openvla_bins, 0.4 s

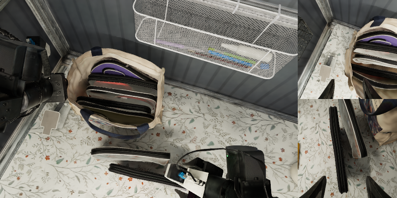R 91 211 504, -56 10 82, 35 -87 34, 64. L -252 -43 520, -6 -23 97, 100 -4 5, 42. Camera 779, 3 -40 -92

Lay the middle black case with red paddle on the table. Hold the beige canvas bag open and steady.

117 128 134 125 126 118 178 129 128 129 128 128 128 116
